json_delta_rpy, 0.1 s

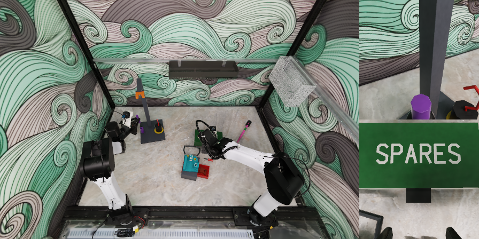R 335 -118 89, 57 -7 -82, -12 -99 0, 53. L 487 310 154, 88 -46 -11, -46 -89 -1, 13. Camera -123 49 879, 64 1 -77, 0 -100 0

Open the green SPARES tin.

{"right": {"position": {"x": 5.4, "y": -0.6, "z": -6.9}}, "left": {"position": {"x": 0.0, "y": 0.0, "z": -1.2}, "grip": 0.00}}
